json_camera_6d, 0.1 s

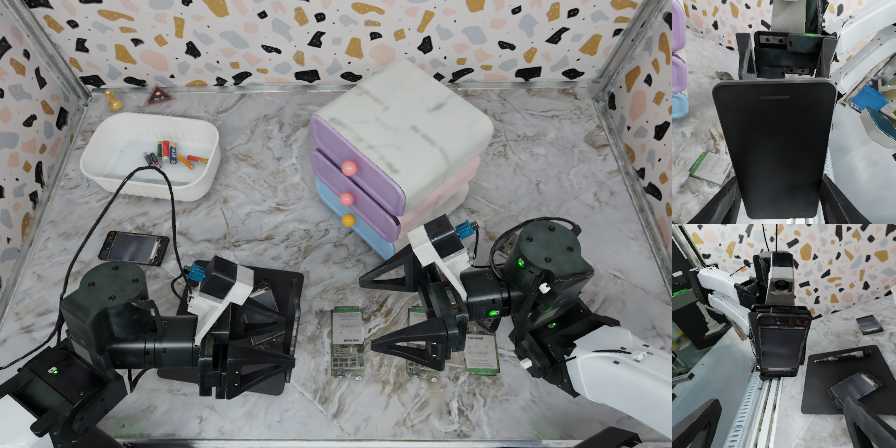R 47 99 498, -99 14 -1, -10 -60 79, 88. L -64 138 510, 98 5 21, 15 56 -82, 57. Camera 697, -2 -50 -87
{"right": {"position": [0.047, 0.099, 0.498], "rotation": [-0.104, -0.784, -0.612, -0.097, -0.605, 0.790], "gripper": 0.088}, "left": {"position": [-0.064, 0.138, 0.510], "rotation": [0.161, -0.829, -0.535, 0.145, 0.556, -0.818], "gripper": 0.057}}

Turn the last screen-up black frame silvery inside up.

{"right": {"position": [0.024, 0.083, 0.473], "rotation": [0.072, -0.809, -0.583, -0.104, -0.587, 0.803], "gripper": 0.089}, "left": {"position": [-0.044, 0.120, 0.484], "rotation": [0.027, -0.849, -0.527, 0.114, 0.527, -0.842], "gripper": 0.016}}
